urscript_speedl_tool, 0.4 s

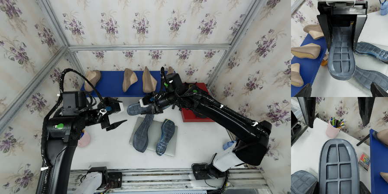R -13 462 321, -88 48 -2, -25 -41 87, 53. L -101 431 279, 77 43 47, 29 42 -86, 82. Camera 789, 1 76 65, 100 -1 0

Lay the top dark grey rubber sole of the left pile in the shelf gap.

speedl(in_tool([0.000, 0.000, 0.000, 0.00, 0.00, 0.00]), a=5) # right
rq_move(224) # right
speedl(in_tool([0.008, 0.009, 0.096, 0.01, 0.01, 0.05]), a=5) # left
rq_move(38) # left
